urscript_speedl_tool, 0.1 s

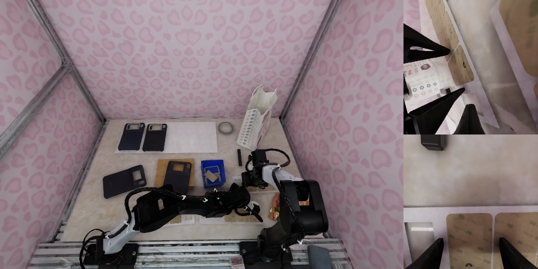R 239 873 415, -2 97 26, 100 1 4, 67. L 179 865 372, 48 60 64, -35 80 -49, 0. Camera 890, 0 77 64, 100 0 0

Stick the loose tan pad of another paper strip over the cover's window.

speedl(in_tool([-0.001, 0.008, -0.004, 0.00, 0.00, 0.00]), a=5) # right
rq_move(72) # right
speedl(in_tool([-0.002, 0.017, 0.009, -0.04, -0.02, 0.01]), a=5) # left
rq_move(255) # left
